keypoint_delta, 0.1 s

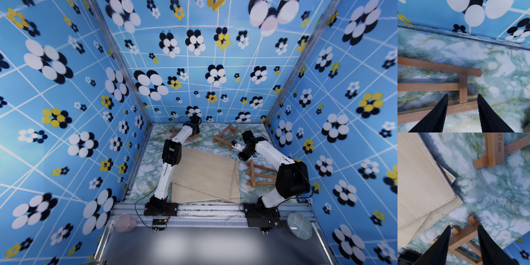R 294 797 426, -4 99 17, 72 -9 68, 47. L -68 831 704, -2 82 57, 99 -6 13, 49. Camera 905, -2 77 64, 100 3 0

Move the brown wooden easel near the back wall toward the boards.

R449498531501497557534485520 L502503500492503499501501498
